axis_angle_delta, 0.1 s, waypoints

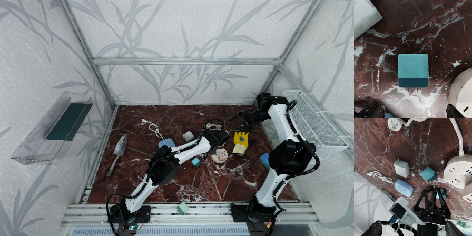R 393 -252 214, 14 60 -79, -75 -45 -48, 65. L 320 -91 69, 38 0 -93, -2 -100 -1, 63. Camera -80 77 864, 63 -1 -78, -1 -100 1

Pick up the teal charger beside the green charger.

right rotation: -0.21 -0.78 0.58 0.5; gripper: 6.6
left position: 1.3 0.2 -2.2; rotation: -0.65 0.66 -0.39 0.3; gripper: 6.4
